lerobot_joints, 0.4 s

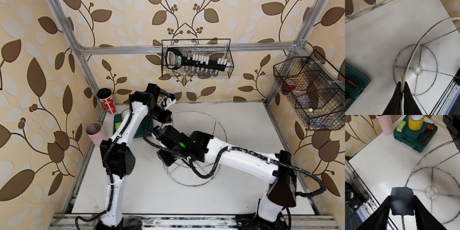R joints 58 100 93 -47 8 18, 256 72 224, 42 43 -80, 64 -76 -7, 44. L joints -24 133 139 -74 24 15, 455 37 196, 15 -51 -85, -71 -65 27, 4. Camera -107 42 879, 66 -3 -75, -9 -100 -4
{"right_j1.pos": 58.4, "right_j2.pos": 99.7, "right_j3.pos": 92.9, "right_j4.pos": -47.1, "right_j5.pos": 7.7, "right_j6.pos": 17.7, "right_grip.pos": 47, "left_j1.pos": -23.5, "left_j2.pos": 133.0, "left_j3.pos": 138.7, "left_j4.pos": -74.1, "left_j5.pos": 24.2, "left_j6.pos": 14.8, "left_grip.pos": 4}

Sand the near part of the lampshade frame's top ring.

{"right_j1.pos": 58.2, "right_j2.pos": 92.9, "right_j3.pos": 84.2, "right_j4.pos": -47.9, "right_j5.pos": 0.9, "right_j6.pos": 3.2, "right_grip.pos": 0, "left_j1.pos": -23.6, "left_j2.pos": 132.8, "left_j3.pos": 138.5, "left_j4.pos": -74.1, "left_j5.pos": 23.5, "left_j6.pos": 14.9, "left_grip.pos": 0}
